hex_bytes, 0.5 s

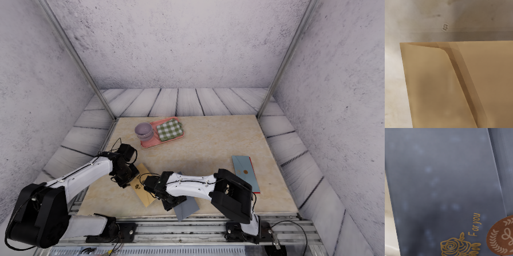R -84 750 180, 7 100 0, 88 -7 47, 49. L -320 742 280, 3 100 3, 71 -4 71, 43. Camera 802, -1 75 66, 100 1 0

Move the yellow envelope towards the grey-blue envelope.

7A4AA481B7FC7ED8F57E6666A218268118048648E4
